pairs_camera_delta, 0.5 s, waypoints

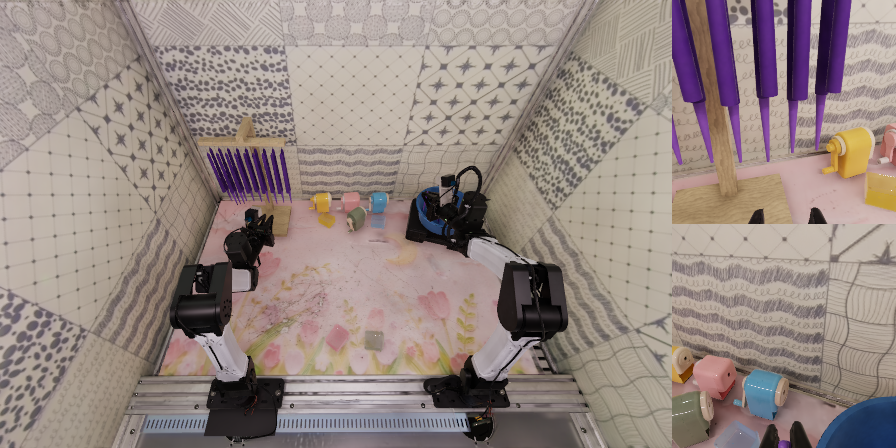R 300 -96 907, -42 -59 69, 90 -31 29, 8. L -232 -19 924, 23 -75 62, 97 18 -14, 22. Camera 881, 0 -63 -77

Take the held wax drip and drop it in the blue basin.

R: position x=+115 y=-18 z=+33 rotation rx=-5.4 ry=+11.6 rz=+9.7 grip=-8 | L: position x=-104 y=-29 z=+46 rotation rx=-0.8 ry=-7.5 rz=-9.9 grip=-1
